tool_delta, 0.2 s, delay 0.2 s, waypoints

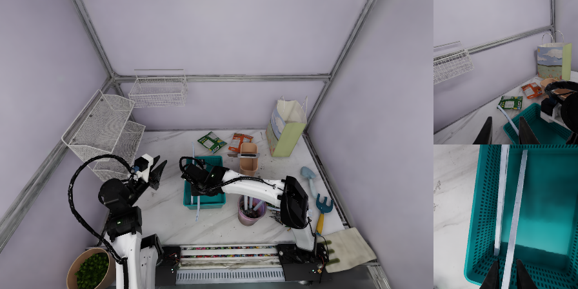R -81 741 371, -28 88 38, 95 21 21, 19. L -204 530 372, 50 -3 86, 84 23 -48, 24. Camera 877, 0 76 65, 100 0 0

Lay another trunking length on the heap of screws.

R500504519483481510501 L519456479514515502501
